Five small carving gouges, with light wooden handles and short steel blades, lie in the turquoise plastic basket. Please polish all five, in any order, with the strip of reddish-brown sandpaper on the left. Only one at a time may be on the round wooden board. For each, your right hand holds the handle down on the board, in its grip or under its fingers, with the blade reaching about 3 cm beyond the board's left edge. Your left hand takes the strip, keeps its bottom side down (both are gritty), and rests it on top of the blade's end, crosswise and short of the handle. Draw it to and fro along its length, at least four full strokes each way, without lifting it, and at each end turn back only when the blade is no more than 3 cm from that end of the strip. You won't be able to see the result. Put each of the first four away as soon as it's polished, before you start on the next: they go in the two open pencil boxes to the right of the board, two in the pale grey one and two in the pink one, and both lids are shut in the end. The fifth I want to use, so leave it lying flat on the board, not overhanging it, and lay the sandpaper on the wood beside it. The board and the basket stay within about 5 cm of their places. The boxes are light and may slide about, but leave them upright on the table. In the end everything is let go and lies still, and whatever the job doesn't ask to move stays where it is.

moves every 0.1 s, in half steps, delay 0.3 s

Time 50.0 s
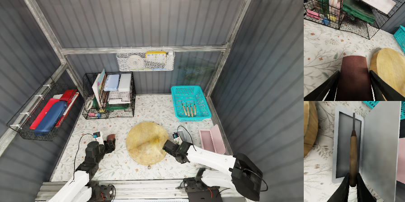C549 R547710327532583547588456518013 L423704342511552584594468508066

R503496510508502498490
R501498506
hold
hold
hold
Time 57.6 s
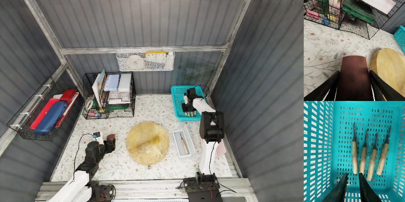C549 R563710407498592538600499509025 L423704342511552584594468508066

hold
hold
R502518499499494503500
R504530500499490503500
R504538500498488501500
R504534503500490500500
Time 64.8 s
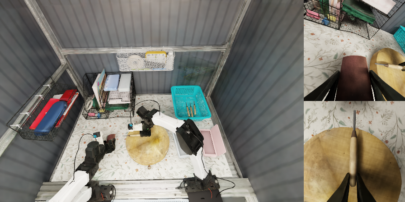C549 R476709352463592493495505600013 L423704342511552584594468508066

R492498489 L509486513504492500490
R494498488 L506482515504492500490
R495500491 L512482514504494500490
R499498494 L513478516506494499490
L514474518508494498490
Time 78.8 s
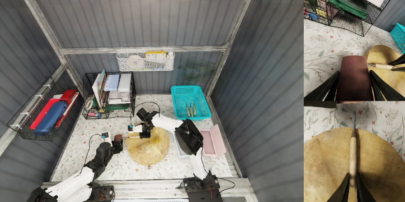C549 R475711351460591492494507600013 L435706343512552585594468506066

R540592477487498471490 L501504497
R540592477487498471490 L501504497
R540590477489498470490 L501504497
R540592477487498471490 L501504497
R541592479487498471490 L501504497
R540592477487498471490 L499504498
R540590477487498471490 L499504498
R541592479489498470490 L499504498
R541590479489498470490 L501504497
R540592477487498471490
R540592477487498471490
R540592477487498471490
R540592477487498471490
R530568484491500478490 L477494503
R521546489494500485490 L454488506
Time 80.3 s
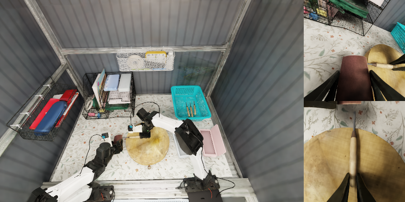C549 R475711351460591492494507600013 L435707342512552585595468506066

R510524493496500493490 L437484506500500500490
R502502499500500500490 L442486501498504501490
R521480496 L475496495494510501490
R541458492 L502502495494514501490
R547448491 L517498498496514500490
R557446488504514498490 L516492501499512498490
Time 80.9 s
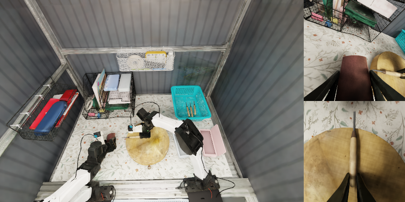C549 R475711351460591492494507600013 L422704344505550586594468513066

R565456486504528498490 L511490503502508499490
R576476476503542496490 L510486506502506499490
R576484481504550495490 L507486505
R574486486509556495490 L505486506
R569486493510560497490 L503488505
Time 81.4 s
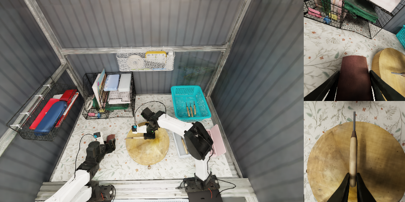C549 R484704345461592493499508600013 L423706343509554584594469510066

R568486496512560498490 L500492504
R568486496512562498490 L499496503
R570488495512562496490
R569488493510562497490
R571488492510562497490
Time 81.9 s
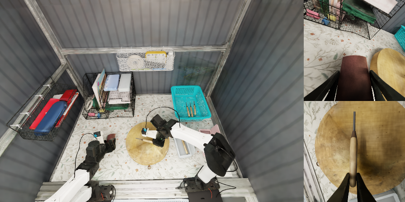C549 R500703335465593505529506595013 L423704343510553584594468509066

R573490489510562497490
R575494488509562495490
R577500487508560494490
R579508490507560492490
R580512494507560492490
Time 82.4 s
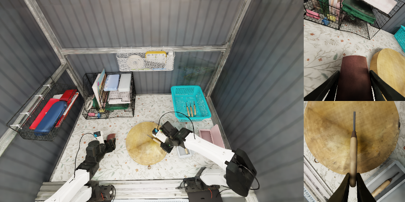C549 R514701330470593520560502580013 L423704343510553584594468508066

R581518500507562492490
R581522507507562492490
R578528516507558492490
R572526521509554491490
R562522524510546493490
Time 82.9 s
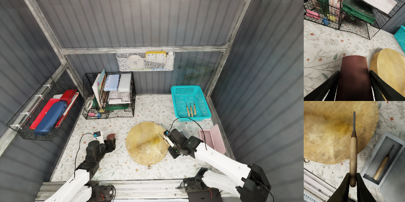C549 R527703325480594529582500557013 L423704343510553584594468508066

R540510524511532494490
R532506526512528496490
R527504526512524496490
R529504525512524496490
R527502526512522496490
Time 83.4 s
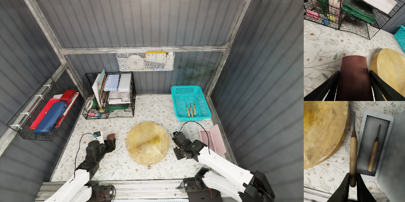C549 R538709324492594532594496534013 L423704343510553584594468508066

R525502525512520496490
R525502525512520496490
R524502524512520496490
R522500525512518496490
R517496523512514496490
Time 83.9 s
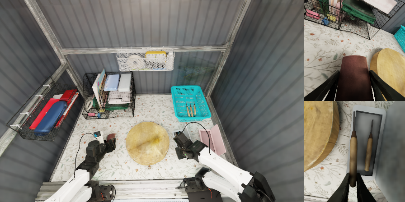C549 R542711325496594533597495525013 L423704343510553584594468508066

R514494522510512497490
R511492521510510497490
R511492521510508497490
R508492520510508497490
R508492520510508497490
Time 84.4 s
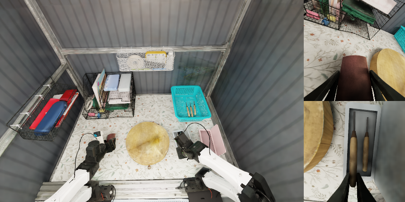C549 R544712325498594534598495520013 L423704343510553584594468508066

R507494517508506498490
R506496512505504497490
R504498507
R502498504
hold
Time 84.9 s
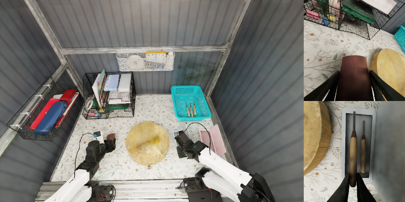C549 R545712327500593537598493517013 L423704343510553584594468508066

hold
hold
R498506501504500491490
R497512504509500482490
R499520503508500485490
R501528502506500490490
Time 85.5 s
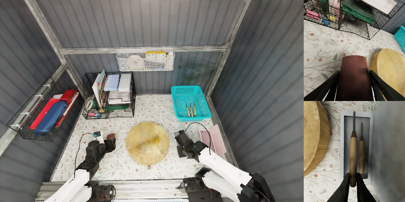C549 R545711328501592538598492516013 L423704343510553584594468508066

R507532501504502495490
R503532501
R501532502
R499530503
R498522501
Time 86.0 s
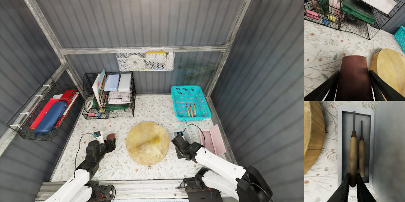C549 R545716328508591540597484516013 L423704343510553584594468508066

R496512502
R496504502502500499514
R499504498500500500513
R501504497499500498510
R501504497
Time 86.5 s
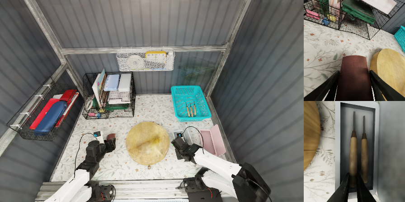C549 R545720329508591541598485516014 L423704343510553584594468508066

R500504496
R503504496
R502476495
R500448496
R498416496
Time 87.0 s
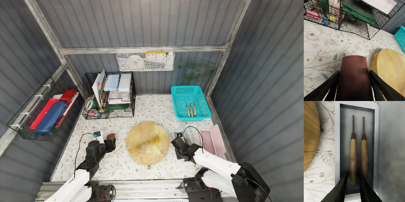C549 R545720329508591542598484515025 L423704343510553584594468508066

R495394503501498502500
R502382495497500504506
R510378485490500503506
R526384498487500505509
R538394512483498507506
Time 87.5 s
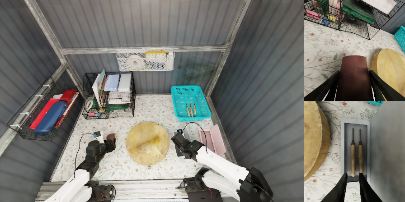C549 R544708331506590544598486514026 L423704343510553584594468508066

R551438528482496505509
R549474538480490506506
R540498542483484507500
R520522535489480508500
R501538529498480510500
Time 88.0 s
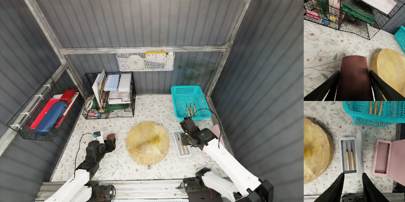C549 R551687337506591542599491507040 L423704343510553584594468508066

R490556519503482510500
R491574509502486508500
R490546512504490507465
R489516517508492507465
R482490518511492492484
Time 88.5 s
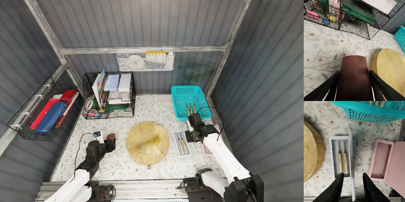C549 R557695341503594534599492511041 L423704343510553584594468508066

R483488511511494474500
R482488509514496461500
R489486508513500457500
R497486508514506454500
R504486507515508451500
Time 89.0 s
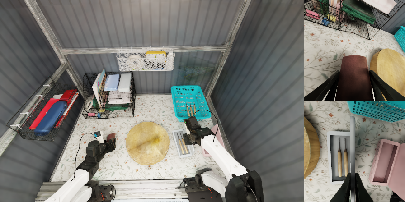C549 R555700340508593535598485517008 L423704343510553584594468508066

R505488504514510450500
R504490503515510447500
R503492501517510446500
R504494498517510446500
R504496495515508447500
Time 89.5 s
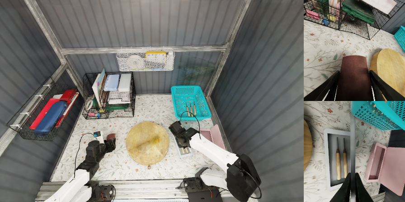C549 R551702341532585541589457519008 L423704343510553584594468508066

R504496495515508447500
R505498493513508448500
R504500491513508448500
R506502490513506448500
R506502490511506447500
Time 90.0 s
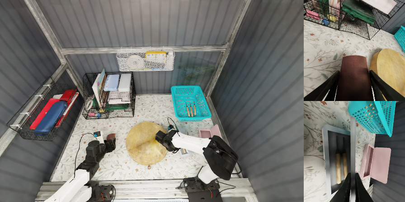C549 R548705340558567546569429514008 L423704343510553584594468508066

R502496490506506477509
R497490490501506506509
R487488489496504531522
R478494489492502545516
R470510486487500548524
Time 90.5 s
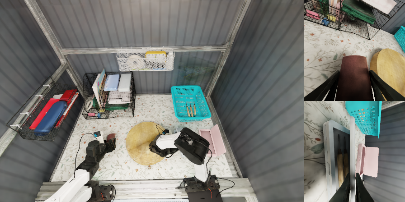C549 R546709340574546549548413509013 L423704343510553584594468508066

R465526485484500547517
R474526484484500531509
R477528487484498533500
R480526488485498535500
R484520490487500532500
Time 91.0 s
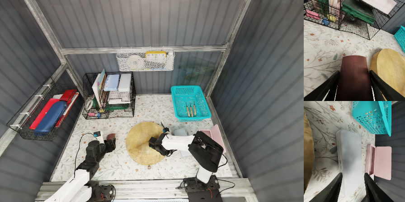C549 R540709339558565549571430508047 L423704343510553584594468508066

R483518493488498538500
R485520492487498540500
R491516491488498533500
R487514496489496540500
R485518497487494545500
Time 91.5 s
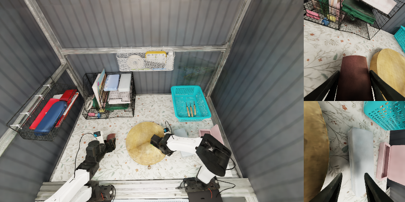C549 R537713338543578545584447511048 L423704343510553584594468508066

R492514493489494535500
R487508498491494539500
R486508498489492544500
R492508497492494536500
R488504495492492524500
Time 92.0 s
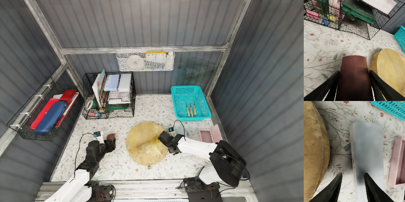C549 R537716337525588541594468511048 L423704343510553584594468508066

R484508490492490511500
R485508490491490509500
R487508489492492506500
R489508488492494506500
R492508489492494506500
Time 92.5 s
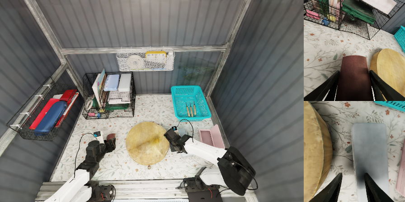C549 R538716338512591540598482511048 L423704343510553584594468508066

R494508488494496505500
R494508489493498504500
R499508489494500501500
R500508491494500501500
R500508491494500501500
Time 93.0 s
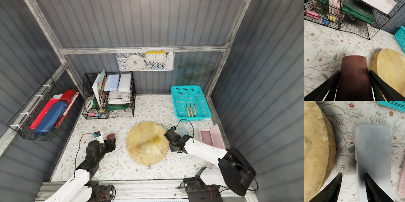C549 R537716338509591540598484514048 L423704343510553584594468508066

R499464498495502503500
R498420505495504503500
R500376518497506504477
R507350530504508503477
R531366551504510500488
R554392564500508496500
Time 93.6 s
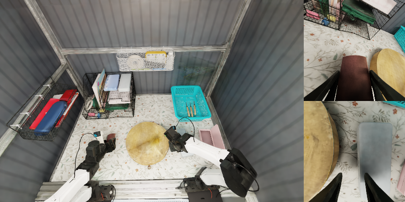C549 R535711337505593536598488515043 L423704343510553584594468508066

R565436572498506492500
R560466575495502491500
R552486574496498493500
R535486554501496493500
R532480560506498495500
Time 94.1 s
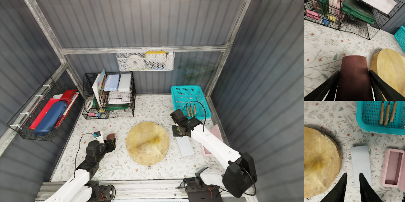C549 R539690351502592538600495507026 L423704343510553584594468508066

R534476573510498497500
R545474594510502497500
R537476575510502497500
R536476574510500497500
R540478576510500497500
